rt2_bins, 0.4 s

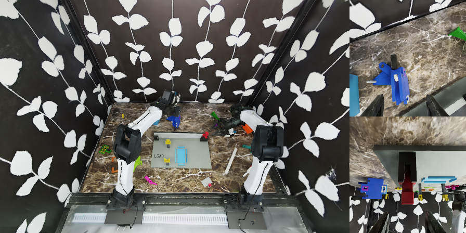R 383 -189 121, 2 71 -70, -100 2 0, 43. L 499 50 186, 58 -38 -72, -45 -89 10, 52. Camera -124 59 883, 63 0 -77, 1 -100 1

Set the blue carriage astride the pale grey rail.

0 128 128 128 128 128 128 136 133 142 94 126 159 141 109
